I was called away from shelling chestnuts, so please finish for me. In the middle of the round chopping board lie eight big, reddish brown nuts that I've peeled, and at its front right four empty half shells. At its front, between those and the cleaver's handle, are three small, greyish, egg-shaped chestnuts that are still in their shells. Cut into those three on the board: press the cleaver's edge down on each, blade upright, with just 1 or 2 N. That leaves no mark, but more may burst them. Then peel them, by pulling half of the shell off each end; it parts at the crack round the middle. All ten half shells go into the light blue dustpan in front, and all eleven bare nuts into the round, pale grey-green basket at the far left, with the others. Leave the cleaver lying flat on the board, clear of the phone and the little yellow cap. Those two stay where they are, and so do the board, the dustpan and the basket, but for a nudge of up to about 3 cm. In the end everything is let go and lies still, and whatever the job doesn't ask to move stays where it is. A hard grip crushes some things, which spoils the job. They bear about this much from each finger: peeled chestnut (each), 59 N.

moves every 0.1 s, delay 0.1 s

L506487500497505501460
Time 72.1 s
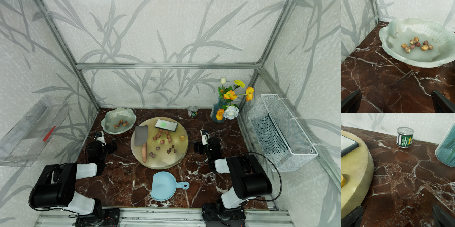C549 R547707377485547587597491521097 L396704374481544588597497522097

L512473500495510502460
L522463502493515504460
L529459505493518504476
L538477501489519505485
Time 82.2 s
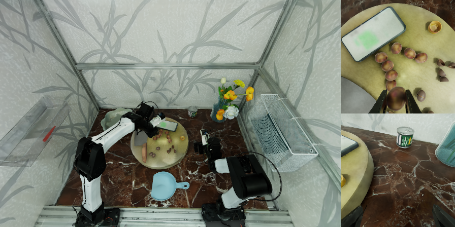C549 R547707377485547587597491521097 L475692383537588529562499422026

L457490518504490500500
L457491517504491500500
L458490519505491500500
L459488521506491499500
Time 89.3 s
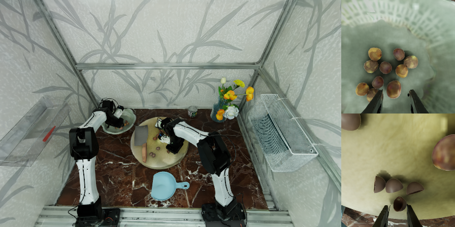C549 R505712357502600497556501583028 L408716415514592536594499467037

R498508505
R497504505
R498502505
R498502505
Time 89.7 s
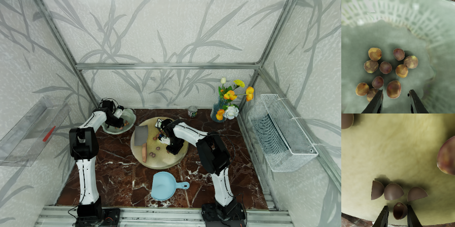C549 R505713357502600498556501583028 L408716415514592536594499467037

R498502504
R499501504
R499501503501500500495
R499501503501500500495
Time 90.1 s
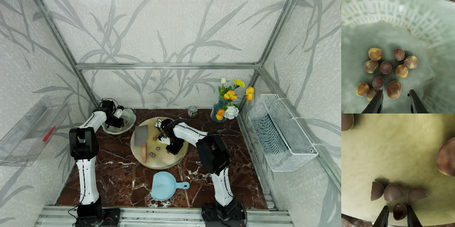C549 R505714358502600498556501583026 L408715415514592536594499467037

R499501503500500500494
R499501502500500500494
R499501502500500501494
R499501501500500501494
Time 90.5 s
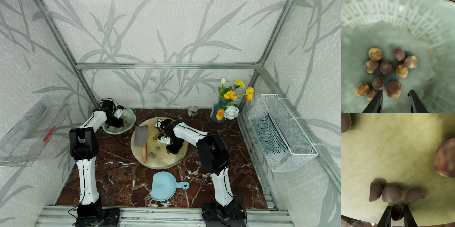C549 R505714358502600499556500583018 L408715415514592536594499467037

R499501500499500501494
R498501500499500501494
R498501500499500501495
R498501499499500501507
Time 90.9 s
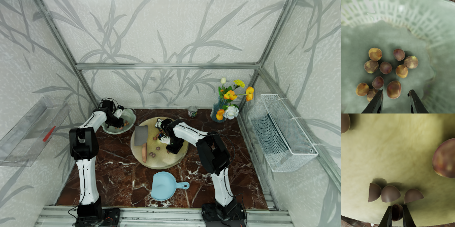C549 R505714358502600499556500583017 L408715415514592536594499467037

R498501500
R498501500
hold
hold
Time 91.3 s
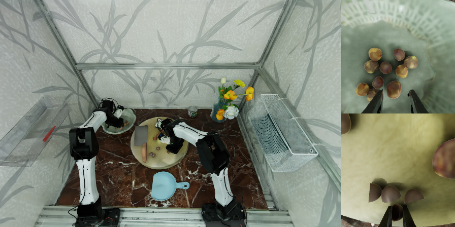C549 R505714358502600498556500583017 L408715415514592536594499467037

hold
hold
R501486498
R503471495
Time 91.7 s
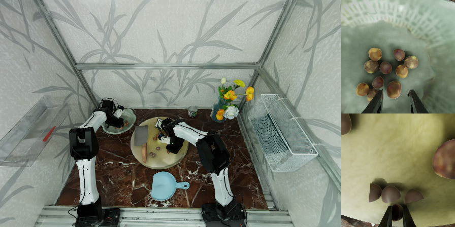C549 R505714358501600498556501583017 L408715415514592536594499467037

R506457493
R508459494
R506459490503500498500 L500485499
R503458486504500499500 L500470498
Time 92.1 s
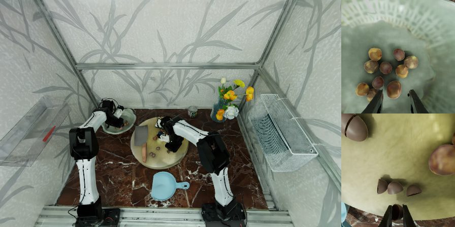C549 R503709358500600496556504583017 L408715415514592537594499467037

R499454484505500500500 L500457496
R499457488506501501500 L500466494
R498463480506502501500 L506467489498501500500
R497471470506503501500 L512466485497503499500
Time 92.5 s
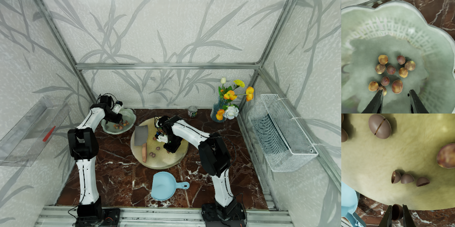C549 R501703354499600496554504584017 L407705417514591539594500467037

R495479460506503502500 L523463483498503499500
R494485457506503502500 L531459483500504499500
R493489461507504503500 L539466480500504499500
R491491465508505504500 L541469479501504499500
